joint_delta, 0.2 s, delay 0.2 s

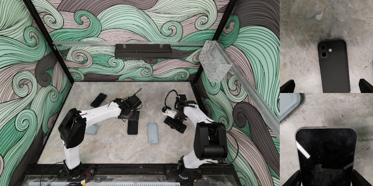R joints 1 89 57 -53 -5 -52, 277 -288 78, 10 8 -99, 79 -61 3, 71. L joints -47 111 85 -48 -13 -40, 316 14 101, 36 -5 -93, -11 -99 1, 92. Camera -137 -51 883, 65 0 -76, 0 -100 0

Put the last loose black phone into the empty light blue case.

R568450479495528697485 L598448477527572642501
